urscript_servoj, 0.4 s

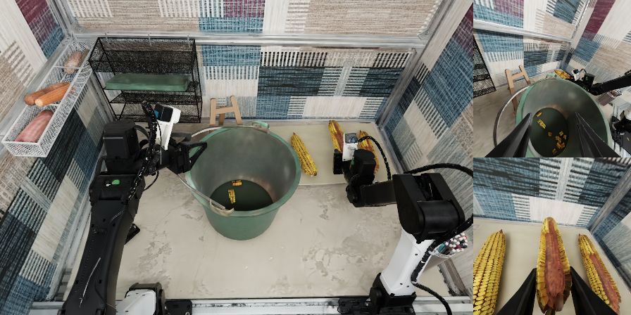R joints 3 107 44 46 8 -8, 494 -308 98, 94 -10 -31, -5 -98 17, 47. L joints 1 61 64 -23 48 0, 317 184 357, 64 -73 -24, -68 -68 26, 59. Camera -147 94 885, 62 -2 -79, -2 -100 1
servoj([0.0468, 1.8760, 0.7699, 0.8065, 0.1344, -0.1472]) # right
rq_move(126) # right
servoj([0.0143, 1.0733, 1.1252, -0.3960, 0.8352, -0.0025]) # left
rq_move(94) # left

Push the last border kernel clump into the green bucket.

servoj([0.0449, 2.0027, 0.7180, 0.9745, 0.1165, -0.0902]) # right
rq_move(247) # right
servoj([0.0162, 1.0675, 1.1109, -0.3928, 0.8472, 0.0081]) # left
rq_move(93) # left
